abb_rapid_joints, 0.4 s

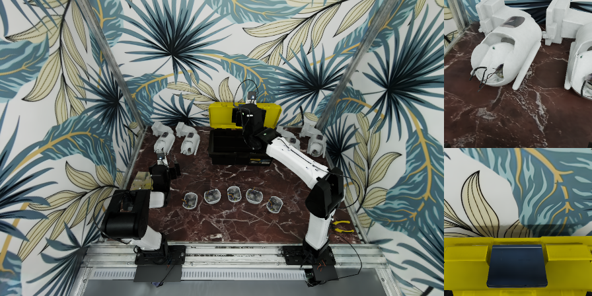R joints 37 109 104 -11 38 10, 510 -58 350, 97 -4 -22, -5 -100 -1, 87. L joints 1 88 22 45 -10 -1, 389 339 96, 91 18 -36, 18 -98 -3, 90. Camera -125 58 884, 62 0 -79, 0 -100 0
T_ROB_R: MoveAbsJ [36.5,108.7,104.3,-10.6,38.4,10.3], vmax, fine, tool0;
T_ROB_R: g_MoveTo 87.3;
T_ROB_L: MoveAbsJ [0.6,88.1,22.0,45.5,-9.9,-1.4], vmax, fine, tool0;
T_ROB_L: g_MoveTo 90.0;

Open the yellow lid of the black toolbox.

T_ROB_R: MoveAbsJ [36.5,109.4,104.4,-10.9,38.2,10.1], vmax, fine, tool0;
T_ROB_R: g_MoveTo 88.3;
